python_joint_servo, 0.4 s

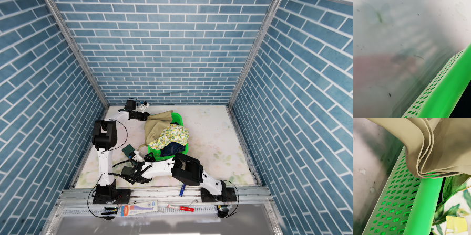R joints 81 128 93 -48 64 19, 217 100 88, 89 -10 -45, 35 -49 80, 16. L joints -6 131 100 -24 47 1, 524 126 94, 31 -77 -56, -49 -64 59, 19. Camera -142 -50 879, 65 -2 -76, -2 -100 1
right.servo_j([1.413, 2.238, 1.626, -0.841, 1.112, 0.339])
right.gripper.move(0.016)
left.servo_j([-0.098, 2.285, 1.746, -0.420, 0.817, 0.010])
left.gripper.move(0.019)

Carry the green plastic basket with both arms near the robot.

right.servo_j([1.429, 2.263, 1.592, -0.764, 1.129, 0.311])
right.gripper.move(0.000)
left.servo_j([-0.101, 2.315, 1.719, -0.383, 0.878, 0.021])
left.gripper.move(0.000)
